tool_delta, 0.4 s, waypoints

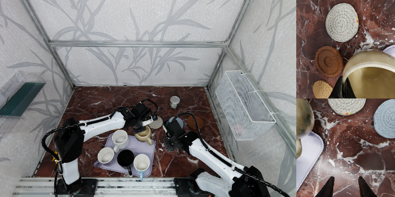R 125 783 331, -15 92 36, 93 0 38, 40. L -41 770 433, 19 91 37, 31 31 -90, 6. Camera 877, 0 77 64, 100 0 0

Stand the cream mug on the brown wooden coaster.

R500500500500500500499 L476425518513483462494
